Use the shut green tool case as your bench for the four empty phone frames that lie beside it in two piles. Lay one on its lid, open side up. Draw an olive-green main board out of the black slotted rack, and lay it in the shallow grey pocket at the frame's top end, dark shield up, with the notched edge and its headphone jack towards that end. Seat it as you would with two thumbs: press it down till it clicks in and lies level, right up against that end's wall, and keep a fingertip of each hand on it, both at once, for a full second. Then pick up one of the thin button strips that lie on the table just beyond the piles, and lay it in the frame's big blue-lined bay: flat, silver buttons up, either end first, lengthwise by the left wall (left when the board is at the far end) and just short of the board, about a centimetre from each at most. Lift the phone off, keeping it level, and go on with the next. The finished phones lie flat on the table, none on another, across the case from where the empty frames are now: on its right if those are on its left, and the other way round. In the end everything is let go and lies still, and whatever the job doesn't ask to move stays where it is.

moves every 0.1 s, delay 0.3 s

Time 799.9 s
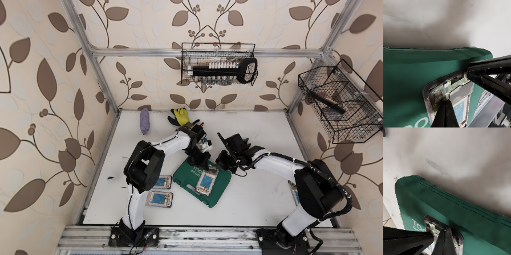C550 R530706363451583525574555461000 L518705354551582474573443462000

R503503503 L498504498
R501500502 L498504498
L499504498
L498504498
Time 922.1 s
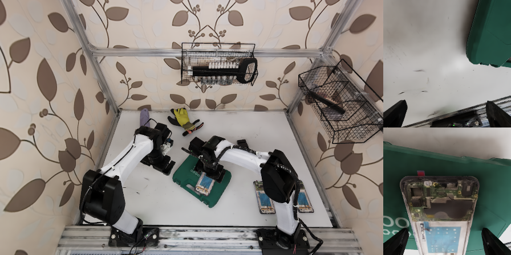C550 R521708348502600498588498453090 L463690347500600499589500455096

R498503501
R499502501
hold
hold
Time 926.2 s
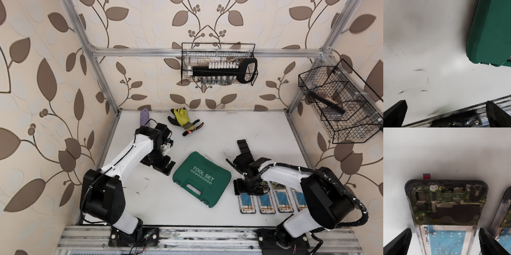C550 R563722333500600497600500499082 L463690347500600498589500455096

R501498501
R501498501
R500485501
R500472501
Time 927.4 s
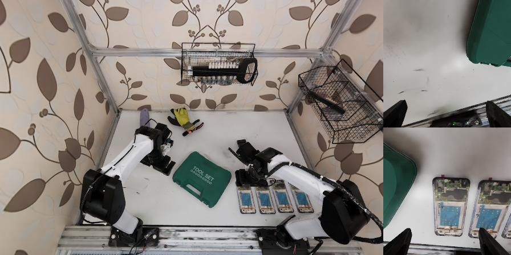C550 R562703336498600504600502500082 L463690347500600498589500455096

hold
hold
R499499502
R498498502
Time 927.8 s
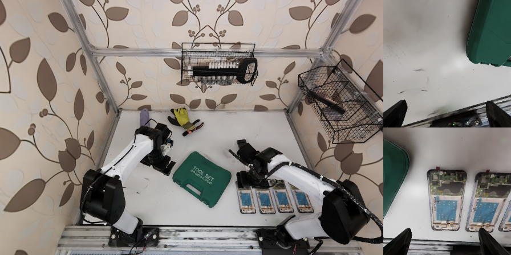C550 R564704334500600500600500500082 L463690347500600498589500455096

R498498502
R498499501
hold
hold
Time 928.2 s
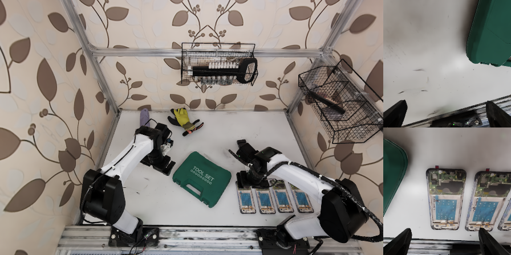C550 R564704334501600499600499500082 L463690347500600498589500455096

hold
hold
hold
hold
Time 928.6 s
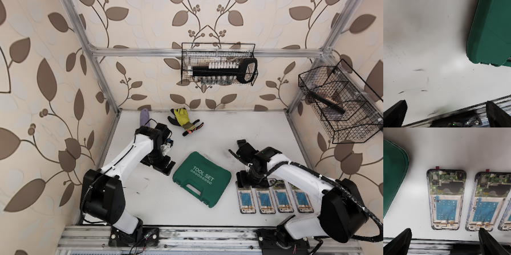C550 R564703334500600499600500500082 L463690347500600498589500455096

hold
hold
hold
hold
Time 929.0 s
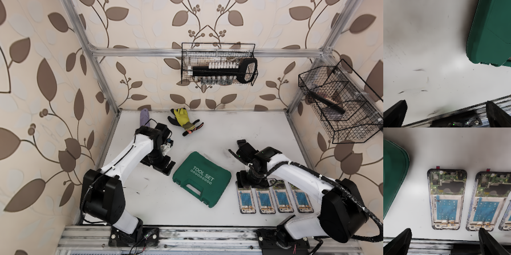C550 R563703334500600499600500500082 L463690347500600498589500455096

hold
hold
hold
hold
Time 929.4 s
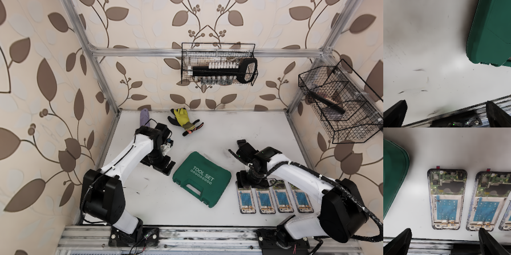C550 R563703334500600499600500500082 L463690347500600498589500455096

done
